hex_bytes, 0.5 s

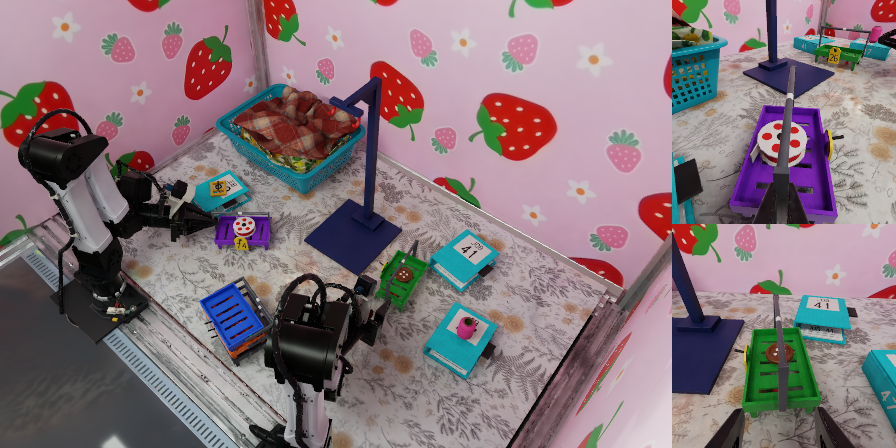R 76 937 600, 57 22 80, 81 0 -58, 48. L -307 958 836, 98 21 5, 6 -1 -100, 8. Camera 1025, -1 76 65, 100 1 0

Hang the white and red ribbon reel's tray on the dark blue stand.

8008008008008008007CE8E181C7DD800800800FFF
